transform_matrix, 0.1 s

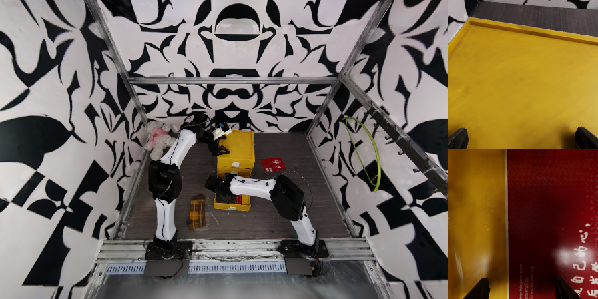R 239 48 25, 23 -3 -97, -10 -100 1, 53. L 439 50 235, 12 -81 -57, -99 -14 -1, 90. Camera -127 76 894, 63 -2 -78, -1 -100 2
right matrix: 0.969 -0.096 0.228 0.239 -0.091 -0.995 -0.033 0.048 0.230 0.011 -0.973 0.025; gripper: 0.053
left matrix: 0.075 -0.990 0.123 0.439 -0.563 -0.144 -0.814 0.050 0.823 -0.009 -0.568 0.235; gripper: 0.090

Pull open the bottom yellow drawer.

right matrix: 0.975 -0.086 0.203 0.232 -0.082 -0.996 -0.030 0.051 0.204 0.012 -0.979 0.018; gripper: 0.054
left matrix: 0.094 -0.988 0.120 0.443 -0.578 -0.152 -0.801 0.051 0.810 0.005 -0.586 0.222
